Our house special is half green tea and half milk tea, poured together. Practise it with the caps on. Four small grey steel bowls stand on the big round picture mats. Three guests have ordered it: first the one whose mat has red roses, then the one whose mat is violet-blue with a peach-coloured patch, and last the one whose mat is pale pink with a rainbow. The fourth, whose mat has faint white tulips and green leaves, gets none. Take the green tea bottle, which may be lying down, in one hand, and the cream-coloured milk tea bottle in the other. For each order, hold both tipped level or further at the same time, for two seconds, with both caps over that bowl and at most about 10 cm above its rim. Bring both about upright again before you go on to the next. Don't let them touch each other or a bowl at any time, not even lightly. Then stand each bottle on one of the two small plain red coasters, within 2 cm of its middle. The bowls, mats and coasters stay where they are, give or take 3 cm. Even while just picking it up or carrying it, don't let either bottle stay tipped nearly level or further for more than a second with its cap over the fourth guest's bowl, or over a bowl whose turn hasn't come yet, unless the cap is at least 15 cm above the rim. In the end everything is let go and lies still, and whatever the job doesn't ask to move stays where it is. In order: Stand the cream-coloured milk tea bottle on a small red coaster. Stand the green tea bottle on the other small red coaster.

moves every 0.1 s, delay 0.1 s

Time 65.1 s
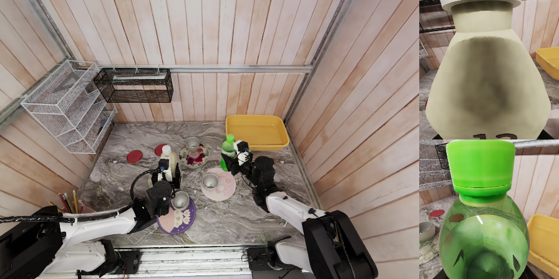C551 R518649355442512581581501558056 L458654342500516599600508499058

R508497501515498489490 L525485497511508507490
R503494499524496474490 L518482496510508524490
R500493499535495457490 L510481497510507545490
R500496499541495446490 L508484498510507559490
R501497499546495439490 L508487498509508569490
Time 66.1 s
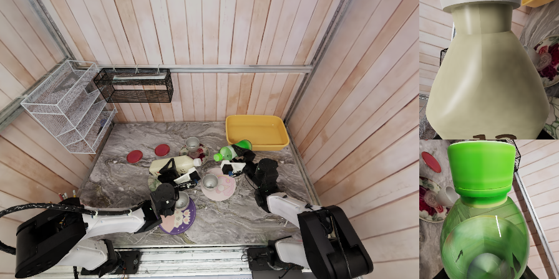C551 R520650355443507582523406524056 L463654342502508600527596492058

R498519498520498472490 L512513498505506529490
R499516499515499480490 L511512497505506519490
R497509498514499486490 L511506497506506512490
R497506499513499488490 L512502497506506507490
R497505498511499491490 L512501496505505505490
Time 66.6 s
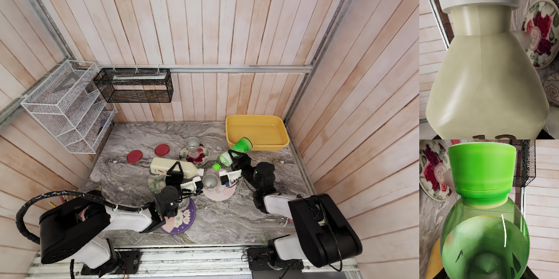C551 R520658355442509581490401503056 L464662343502508600485599492058

R498504499509500492490 L511500496505505503490
R499501499507500495490 L511498496505505501490
R498502499506500495490 L510498496505505501490
R498504499506500494490 L511498496504505501490
R497507498506500493490 L512499496504505502490
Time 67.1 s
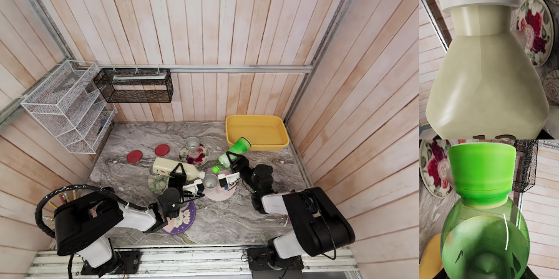C551 R518660355442507581481402495056 L466665343503508600475597493058

R498507498505500494490 L512499496504505501490
R499504498504500496490 L511496497504504499490
R501500499503501498490 L510493497504504497490
L509489497504504495490
L510489497504504494490
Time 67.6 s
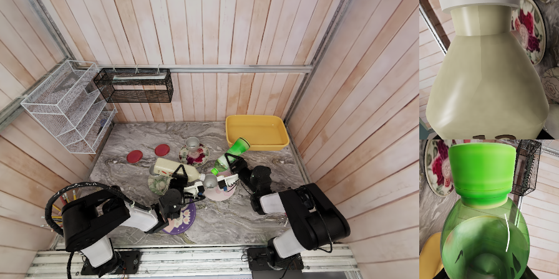C551 R518662355442507581476403491056 L466668343503508600469595493058

L510490497504504494490
L509491497504504495490
L507493498503503496490
L505496500502503497490
L503498500
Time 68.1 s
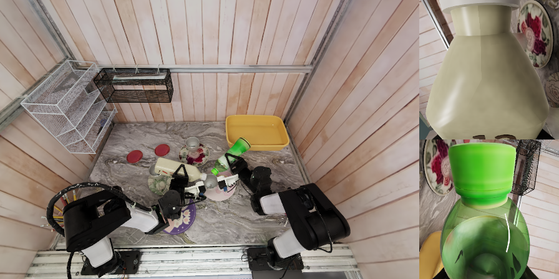C551 R518661355443506582476404490056 L468665342505504600473596497058

L503500500
hold
L500502500
L499502500
L499502500
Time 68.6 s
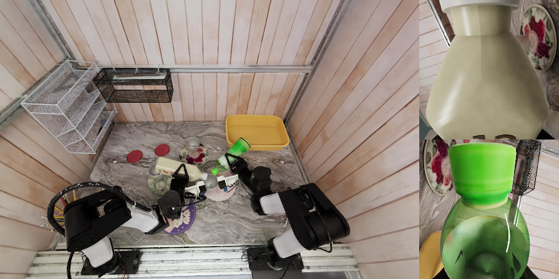C551 R518661355443506582476404490056 L469664342507503600475597499058

L499502500
L498502500
L498502500
L499502500
L499502499
L499502499
L499502499
hold
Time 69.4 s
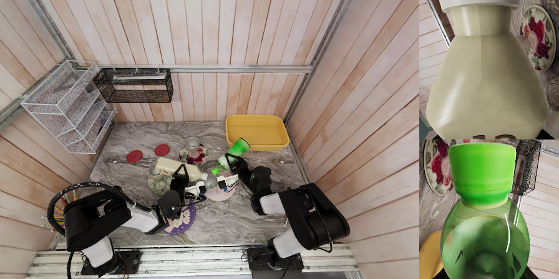C551 R518661354443506582476404490056 L469665342507503600474597498058

hold
hold
hold
hold
hold
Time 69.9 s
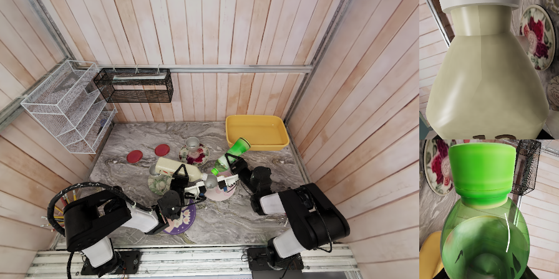C551 R518661354443506582476404490056 L469665342507504600474597498058

hold
hold
hold
hold
R503490501495500507490 L497487500499499492490
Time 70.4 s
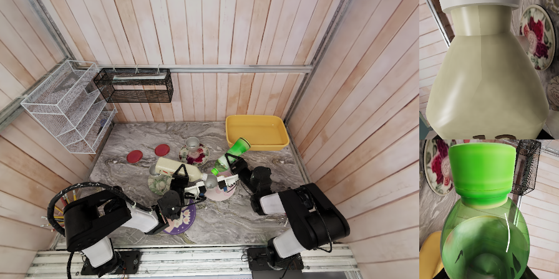C551 R518661354443506582476404490056 L469665342507504600474597498058

R506479502490500513490 L494474499498499484490
R510467503486501519490 L491459497498499476490
R511455505486501523490 L489446497500498470490
R508465506476501536490 L491460498498497454490
R503483504465501548490 L495481501496497442490
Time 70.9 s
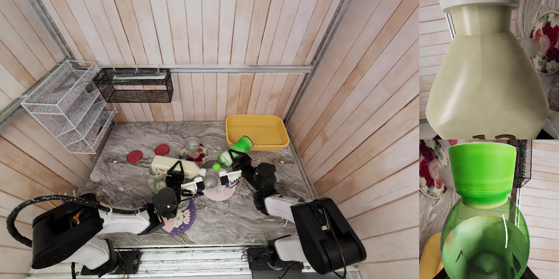C551 R520653355443505582492400501056 L467654340508504600495600497058

R500498502455500558490 L498495503493497430490
R499500501451501564490 L499496504493496422490
R500495501451502568490 L500493504494496416490
R500491502451503570490 L500490504495495413490
R501490502454503567490 L500488504496495416490
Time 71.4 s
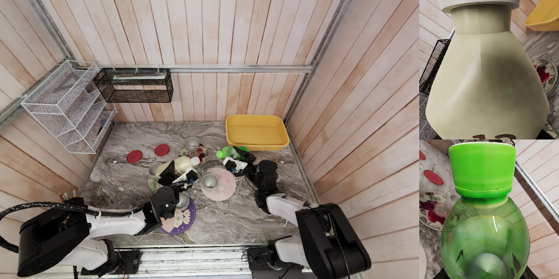C551 R521652355443508582549423542056 L466654340507507599561578490058

R500490502456503564490 L500488504496495420490
R493488505469501546490 L494485508498496442490
R485486508481500529490 L489483513500496463490
R474483515491500516490 L481480520501496479490
R465482520496500509490 L476475523501497487490
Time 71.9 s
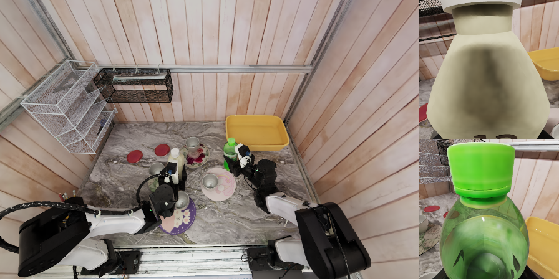C551 R518652355441509580580494560056 L464655342507509599599510492058

R462483522498500506490 L474471524502498491490
R464484524499502504490 L474469524503499493490
R471485522500503503490 L481472521504501494490
R471485522500503502490 L482474521504501495490
R469486522500503502490 L481472522504502495490
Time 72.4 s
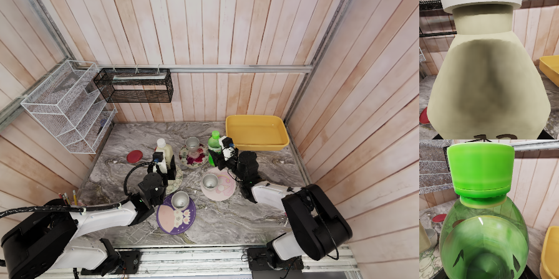C551 R501649361437508577578499563057 L451652351502511599600505498058

R466485523500503502490 L479469523505502495490
R463486522500502502490 L476465524506501494490
R464487522500502502490 L477464524507501494490
R463487523500502502490 L478464524508502495490
R475488518500503502490 L486465518508502495490
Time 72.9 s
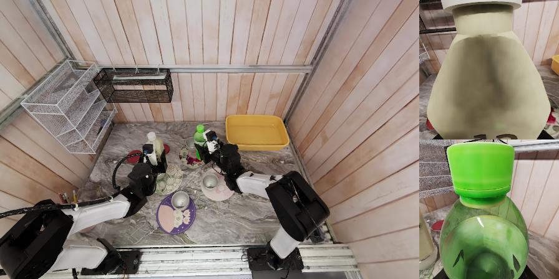C551 R486647368437508577577499563057 L440653359500515599600504499058

R474489518500503502490 L485466518509502496490
R472489519500502502490 L483466519509502496490
R464489523 L476466523509502497490
R472489517 L481467520509501497490
R472491516 L482470520509501498490
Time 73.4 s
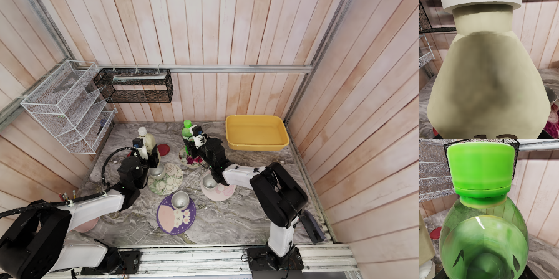C551 R472647374437508577577499563057 L429652365499515599600502501058

R470492518 L483475521509502498490
R463491523 L478477524509502498490
R471492517 L481473521510501498490
R472494516 L481468521512501498490
R471496518499501502490 L482465522514502498490
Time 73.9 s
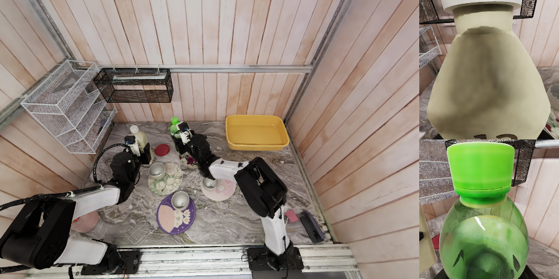C551 R460647380437508577577499564057 L420656369497520598600502503058

R465496523 L477466525514502499490
R462500522 L471470526514501499490
R461503519499500502490 L470472525514501500490
R465503517 L475472523515502500490
R466505518 L476473523515502501490
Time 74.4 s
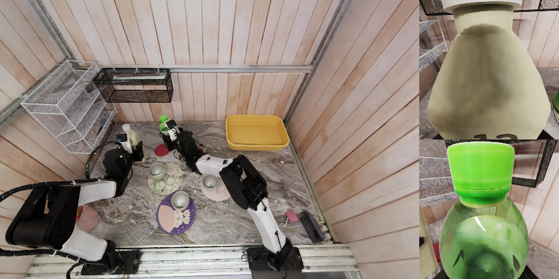C551 R444651387436508577577499564057 L407661376496521598600500504058

R467507519499500502490 L475474523516502501490
R474503517 L480471521516502501490
R476508514 L478474520516501502490
R476510513 L478477520517501503490
R481504511 L484472518517502503490
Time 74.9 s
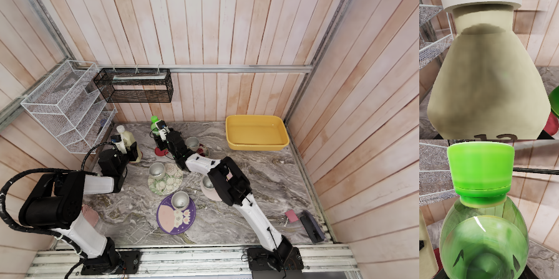C551 R432658393435509576576499565057 L398668380495521598600498505058

R484507508 L485476516516501503490
R488508507500500501490 L488475514516501503490
R491502508 L491472515516502503490
R495503506 L493475513515501503490
R498502504 L494479510513501503490
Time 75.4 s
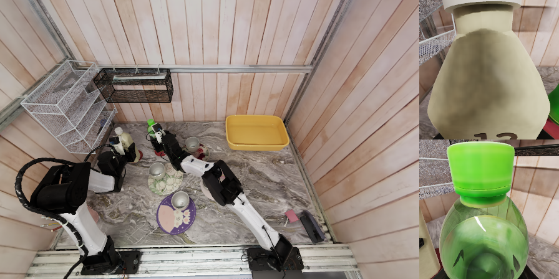C551 R426665395435509576576499565057 L393673383495518598600498505058

R498500503501500503490 L496483509512500503490
R498495503502500504490 L496485508511500503490
R499493503502500504490 L496488507509500503490
R499491503503500505490 L496491506507500502490
R499493503503500505490 L496493506506500502490
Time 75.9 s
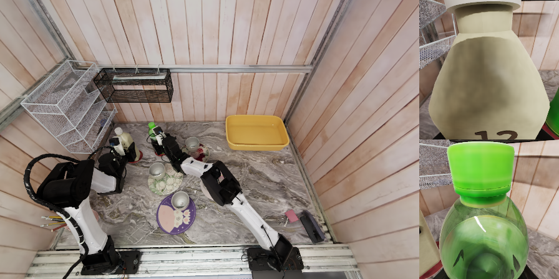C551 R426671395435512575576499565057 L393673384496512599600499504058

R499495503503500504490 L496495506505500502490
R499497503502500504490 L496497505504500502490
R499498503501500503490 L496499505504500502490
R499498503 L496499505503500501490
R499499502 L496499505
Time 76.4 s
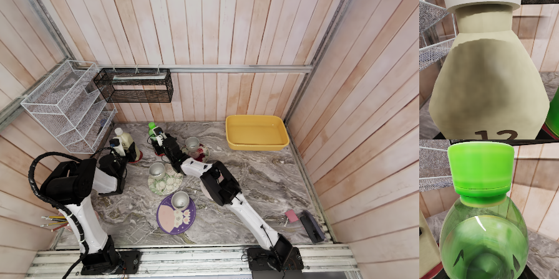C551 R426671395435509576576499565057 L393673384496508600600499504058

R499499502 L496499505
R499499503 L495499505
R499499502 L495499505
R499499502 L496499504
R500499502 L497499502
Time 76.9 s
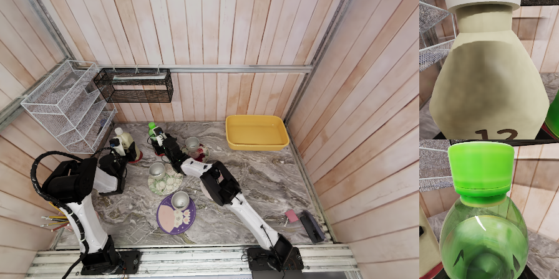C551 R426671395435509576576499565057 L393673385497506600600500503058

R500499502 L498499501
R500499502 L498499500
R500499502 L498499500
R501499501
R501499501
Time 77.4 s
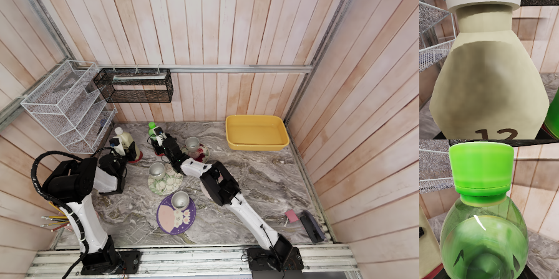C551 R425671395435508576576500565056 L392673385497506600600500503057

hold
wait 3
R501499500500500500538 L499499500500499501539
R500499500500500500538 L499500500500499501539
R500499500500500500532 L499501500499499500532
R500503500 L503511497496500499500
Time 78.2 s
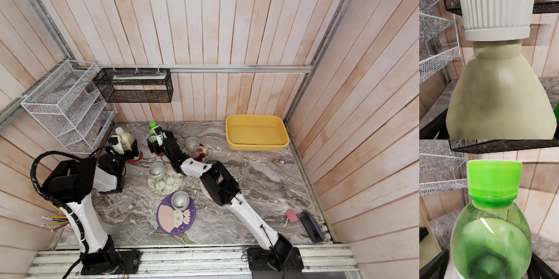C551 R425669396435506576576501565093 L391669386496501600600501504094

R501507499 L504515496494501498500
R501507499498500498500 L504515496494501498500
R501507499 L504515496494501498500
R507503492498500497500 L505508487495501498500
R513498485498500497500 L504498480496501499500
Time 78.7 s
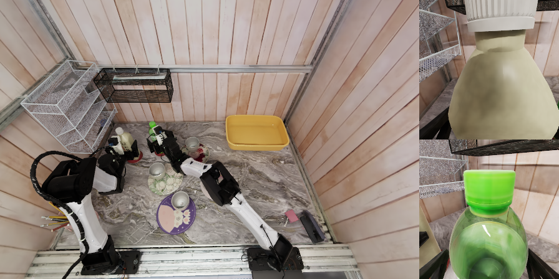C551 R425669396435506576576501565093 L391671385495504600600501505095

R519490478 L504487472
R519469478502500502500 L503478473
R516454480506500505500 L502481475
R512452483507500507500 L500488479
R507462487506500506500 L500494487
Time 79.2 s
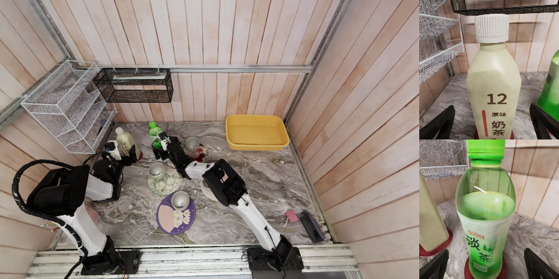C551 R433673388436514575576500565093 L392668375495507600600500505095

R506474488504500504500 L500493489
R505482488503500502500 L501493491
R506484487 L501494489
R505480488503500502500 L502493491
R504476489503500503500 L502494491
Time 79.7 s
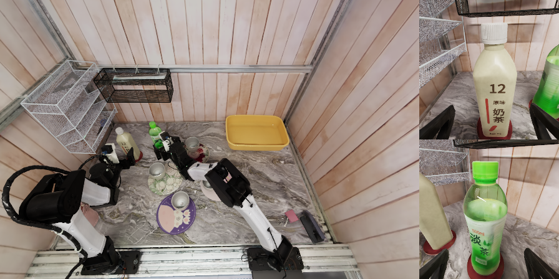C551 R436670385435513575576500565093 L392667370494507600600500506095

R504475489504500503500 L502494491
R505476489504500503500 L501494491
R503479491503501503500 L501495494
R501481493503501503500 L501496497
R500482495503500502500 L502497499
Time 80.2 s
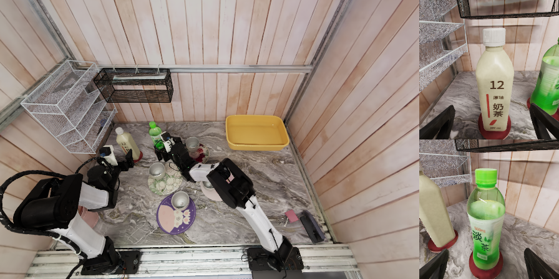C551 R438668383435511575576500565093 L392665367494507600600500506095

R500483495503500502500 L502498499
R500483495503500502500 L501498499
R500483495503500502500 L501498499
R500484496503500502500 L501498499
R500488497
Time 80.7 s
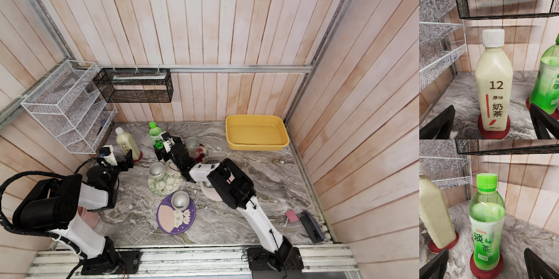C551 R438665382435510576576500565093 L392665367495507600600500505095

R500496499
R501503500
R501506501
R500506500
R500505500
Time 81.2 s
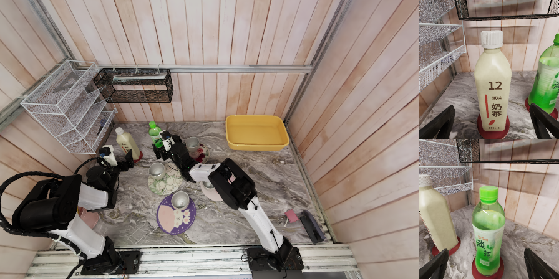C551 R438662381435507576576501565093 L392665366496507600600500504095

R500505501
R500505501
R500505501
R500504501
R500505500
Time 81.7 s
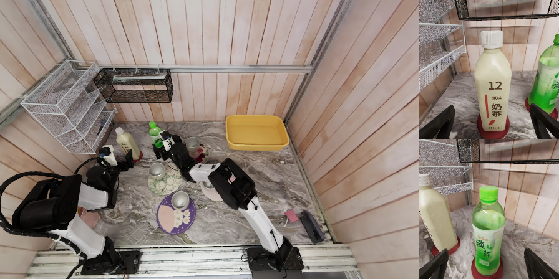C551 R438662381435507576576500565093 L392665366496507600600500504095

R500504500
R500504501
R500504500
R500504500
R500504500
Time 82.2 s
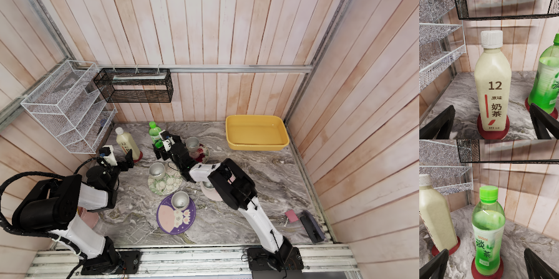C551 R438662381435507576576500565093 L392665366496507600600500504095

R500504500
R500504500
R500504500
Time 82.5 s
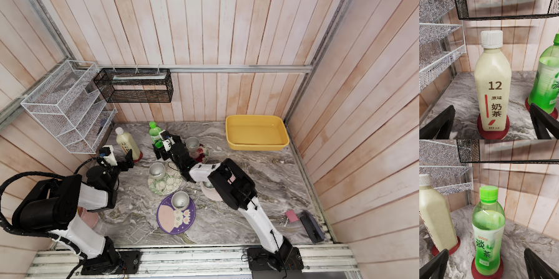C551 R438662381435507576576500565093 L392665366496507600600500504095

R500504500
R500504500
done
